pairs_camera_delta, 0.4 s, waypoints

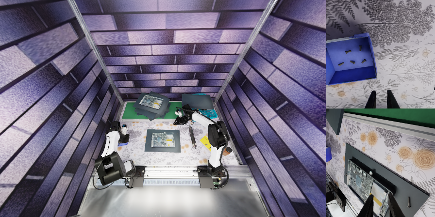R 115 145 927, -63 46 63, 76 18 63, 22. L -318 276 842, 2 51 86, 100 -5 0, 16. Camera 920, -2 -63 -78

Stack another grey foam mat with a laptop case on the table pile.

R: position x=-9 y=-40 z=+2 rotation rx=-0.7 ry=-6.9 rz=+10.0 grip=+1 | L: position x=-42 y=-12 z=+14 rotation rx=+4.2 ry=+4.9 rz=+2.0 grip=+2
